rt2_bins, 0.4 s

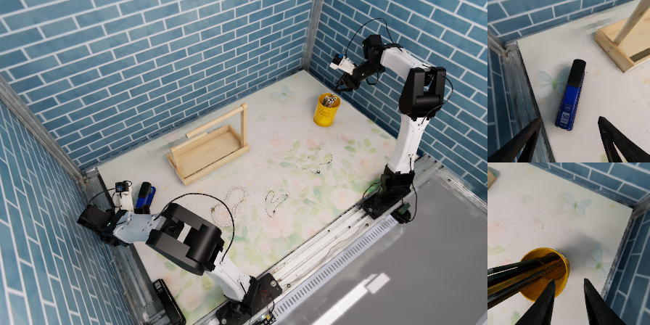R 437 -452 159, 53 26 -81, 47 -88 2, 39. L 429 461 88, 66 -32 -68, -44 -90 -1, 76. Camera -116 403 934, 48 -33 -81, -57 -82 0

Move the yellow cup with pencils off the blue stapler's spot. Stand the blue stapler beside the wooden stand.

0 127 128 128 129 128 129 150 128 128 128 127 128 128 47
